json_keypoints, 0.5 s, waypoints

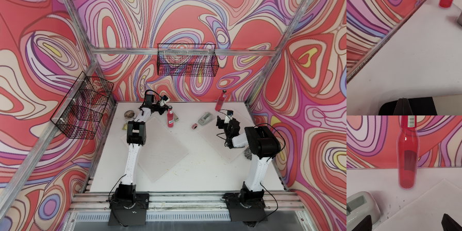R 505 -288 93, 98 -3 -20, -3 -100 0, 78. L 642 109 44, 40 -81 -43, -90 -44 -1, 0. Camera -130 82 883, 64 -1 -77, -1 -100 1
{"right": {"points": [387.9, -284.2, 116.8, 507.1, -239.2, 93.0, 503.8, -337.4, 93.3]}, "left": {"points": [593.8, 206.0, 95.8, 632.7, 104.4, 44.0, 650.7, 113.1, 44.3]}}

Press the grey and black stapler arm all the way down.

{"right": {"points": [387.9, -284.2, 117.0, 507.2, -239.1, 93.2, 503.8, -337.5, 93.5]}, "left": {"points": [590.3, 204.5, 137.6, 627.9, 103.0, 84.9, 645.9, 111.7, 84.7]}}
